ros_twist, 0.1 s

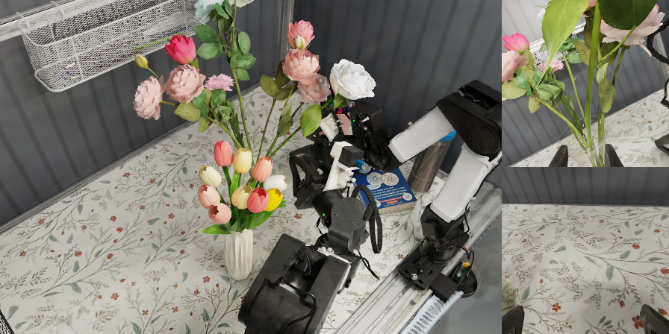R 387 -280 109, 88 30 -37, 27 -95 -14, 93. L 260 -112 264, 94 -27 19, -18 -90 -41, 28. Camera -115 385 891, 50 -48 -72, -69 -72 0

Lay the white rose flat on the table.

right_twist: {linear: {x: 0.000, y: 0.000, z: 0.000}, angular: {x: 0.00, y: 0.00, z: 0.00}}
right_gripper: {position: 0.093}
left_twist: {linear: {x: 0.000, y: 0.000, z: 0.000}, angular: {x: 0.00, y: 0.00, z: 0.00}}
left_gripper: {position: 0.028}
